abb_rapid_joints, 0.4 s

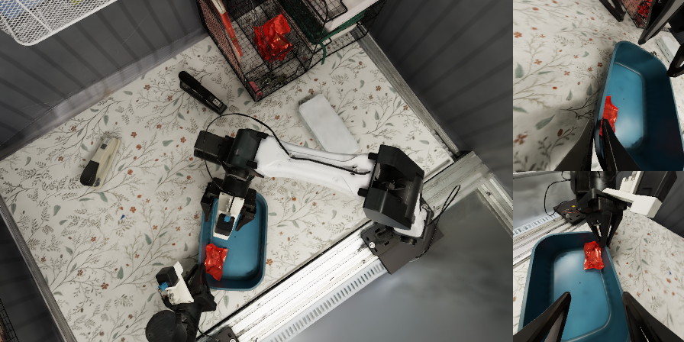R joints 37 124 100 -59 -53 -94, 261 67 118, -45 67 -59, 76 63 15, 66. L joints -23 35 12 -19 11 -13, 196 184 69, 58 -47 -66, -35 -88 32, 9. Camera 231 -6 774, 13 -9 -99, -55 -84 0
T_ROB_R: MoveAbsJ [36.9,124.4,99.7,-59.0,-53.0,-94.0], vmax, fine, tool0;
T_ROB_R: g_MoveTo 65.5;
T_ROB_L: MoveAbsJ [-23.4,34.7,11.5,-19.4,10.5,-13.0], vmax, fine, tool0;
T_ROB_L: g_MoveTo 9.0;

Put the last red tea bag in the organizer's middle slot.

T_ROB_R: MoveAbsJ [36.7,124.5,99.8,-60.6,-53.5,-94.3], vmax, fine, tool0;
T_ROB_R: g_MoveTo 66.6;
T_ROB_L: g_MoveTo 5.3;
